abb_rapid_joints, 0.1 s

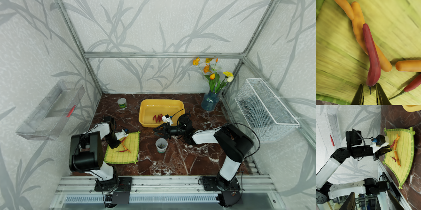R joints 39 104 43 48 -50 82, 250 66 166, 0 99 -13, -2 -13 -99, 43. L joints 10 89 44 -44 -1 60, 228 341 20, 0 0 -100, -76 -64 0, 17. Camera -128 59 868, 64 -1 -76, 0 -100 0
T_ROB_R: MoveAbsJ [39.2,103.6,43.3,48.2,-50.1,82.1], vmax, fine, tool0;
T_ROB_R: g_MoveTo 42.9;
T_ROB_L: MoveAbsJ [10.5,89.2,44.0,-43.8,-1.2,59.5], vmax, fine, tool0;
T_ROB_L: g_MoveTo 16.8;

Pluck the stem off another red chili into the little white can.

T_ROB_R: g_MoveTo 43.6;
T_ROB_L: MoveAbsJ [10.4,89.4,43.9,-43.7,-1.2,59.5], vmax, fine, tool0;
T_ROB_L: g_MoveTo 11.5;
